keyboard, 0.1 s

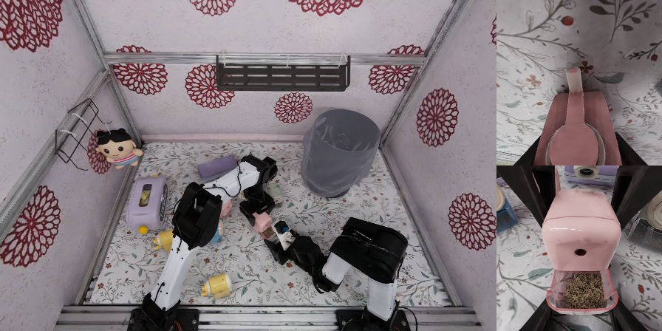R 88 861 394, -59 41 69, 76 -1 65, 54. L 40 827 449, 13 97 -21, 82 1 57, 57. Camera 879, 0 76 65, 100 0 0

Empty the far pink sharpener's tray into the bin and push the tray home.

R> d7 s8 x4 L> r1 x10
